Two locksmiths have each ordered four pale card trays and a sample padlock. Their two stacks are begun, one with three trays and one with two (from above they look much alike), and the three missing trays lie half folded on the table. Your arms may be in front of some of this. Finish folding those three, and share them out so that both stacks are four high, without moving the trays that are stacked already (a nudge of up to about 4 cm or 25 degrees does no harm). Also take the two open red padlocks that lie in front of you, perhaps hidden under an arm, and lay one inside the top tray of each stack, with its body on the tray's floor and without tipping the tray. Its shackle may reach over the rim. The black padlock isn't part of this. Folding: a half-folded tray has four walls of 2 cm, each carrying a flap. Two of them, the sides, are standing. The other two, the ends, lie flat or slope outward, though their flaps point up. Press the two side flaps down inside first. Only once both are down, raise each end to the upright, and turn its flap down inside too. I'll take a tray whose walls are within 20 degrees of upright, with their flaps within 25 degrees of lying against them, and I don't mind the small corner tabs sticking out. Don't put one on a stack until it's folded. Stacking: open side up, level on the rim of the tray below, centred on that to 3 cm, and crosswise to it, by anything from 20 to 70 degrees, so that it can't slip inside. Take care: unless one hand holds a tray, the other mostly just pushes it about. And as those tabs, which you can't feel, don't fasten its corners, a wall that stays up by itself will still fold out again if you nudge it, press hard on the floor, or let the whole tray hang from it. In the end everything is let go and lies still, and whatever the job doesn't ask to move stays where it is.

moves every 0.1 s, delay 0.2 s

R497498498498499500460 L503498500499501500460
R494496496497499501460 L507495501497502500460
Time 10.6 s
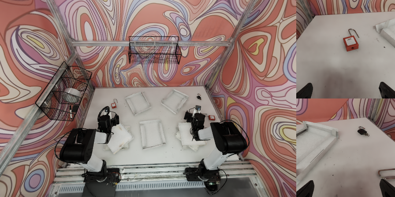C550 R593703385521536591598498478095 L430704378486542589599508512096

R487488493494497501460 L515488501495505500460
R480478491492496502478 L522478504493508500478
R471473486488494503488 L533473505490512500487
R466475482483494504500 L539476502485515500500
R459484473474492505500 L549485498477518501500
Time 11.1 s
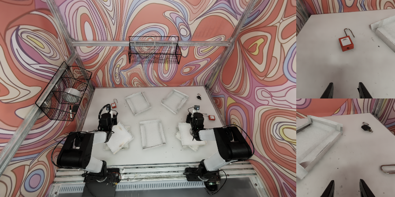C550 R588700382517542589598498482036 L435700379490546588599508507036

R456491465467492504500 L555491494472521502500
R452499458462491504500 L561496492469524503500
R451505451460490504500 L562504489467525503500
R453514448460490504500 L560519486465525504500
R456520447460491504500 L558526483465525504500
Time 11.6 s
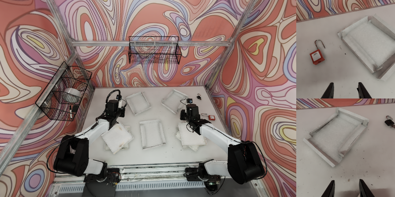C550 R565688375499567574600502499035 L459686385514565575597505478035

R460527451462492503500 L553527482467524504500
R462527454465492503500 L549525483470523503500
R467524460471493503500 L544523483474521503500
R469520465475494503500 L540522483476519502500
R475518472480495503500 L532521483480516502500
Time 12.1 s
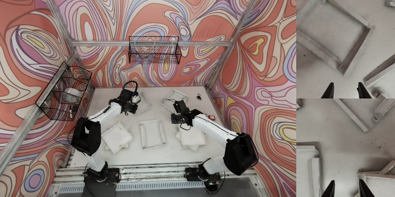C550 R547696360488591540599509510035 L482693386529586542587495451035

R479515477483496502500 L526520485483514502500
R484512482487497502500 L518517485486511502500
R487509485489498502500 L514514488488510501500
R490505488492498502500 L510511489490508501500
R492503491494499501500 L507508490492506501500
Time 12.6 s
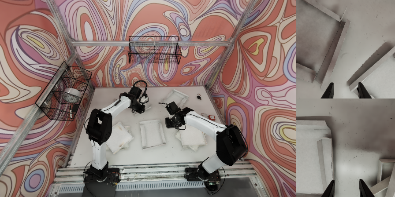C550 R540703353484596521598513514035 L493700384533592522579486440035

R495500494495499500500 L505506490494505501500
R497499495496499500500 L503504490495504501500
R498498495497499500500 L502503492496503500500
R499498495 L501503493496503500500
R500499495 L501503493496503500500
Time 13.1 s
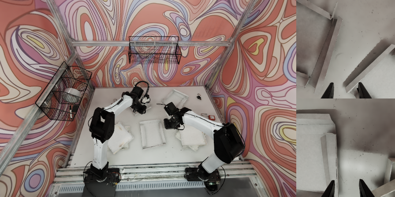C550 R538704351483597518598515514035 L495701383533593518577484438035

R500498495 L501503493497502501500
R500498496 L501503495497502501500
R499499497 L500502496
R499499498 L500501498
R500500499
